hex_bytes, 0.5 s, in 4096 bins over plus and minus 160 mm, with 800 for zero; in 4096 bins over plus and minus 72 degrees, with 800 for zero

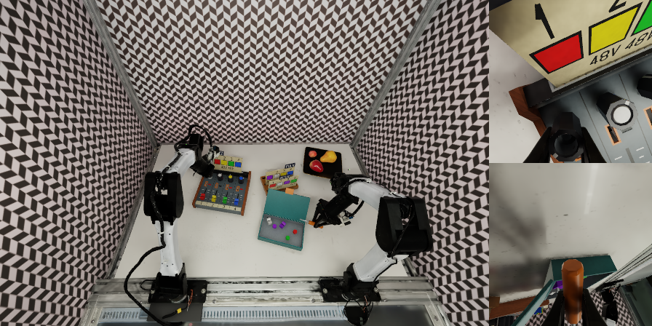R 290 811 352, -49 85 -22, 5 -22 -97, 15. L -173 802 602, 20 93 29, 82 0 -57, 27. Camera 879, 0 77 64, 100 0 0

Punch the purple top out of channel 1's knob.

800800800800800800FFF7F17F2803800800800FFF
